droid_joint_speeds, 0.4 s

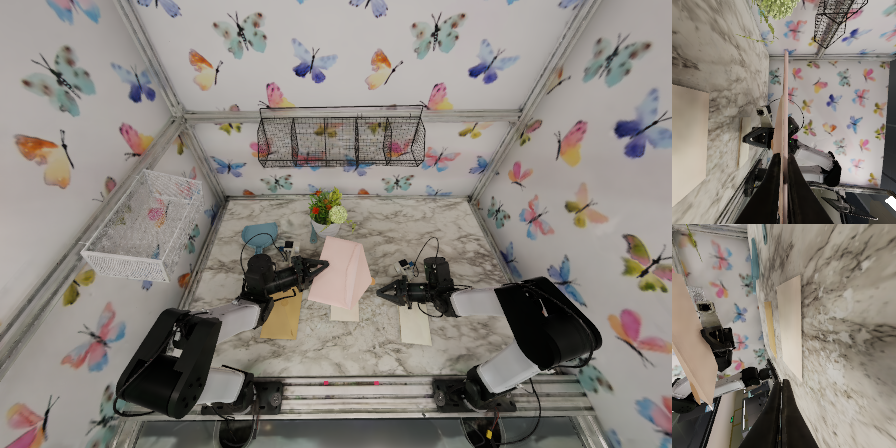R joints 15 97 28 25 -58 53, 262 -86 64, 16 92 -37, -10 -35 -93, 0. L joints -14 85 25 52 51 -84, 297 94 178, 41 -91 -10, 3 -9 100, 5. Camera -52 60 796, 63 0 -77, -1 -100 0

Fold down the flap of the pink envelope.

[0.34, 0.06, 0.12, 0.31, 0.30, 0.41, 1.00, 0.01, -0.01, 0.00, -0.05, 0.01, 0.05, 1.00]
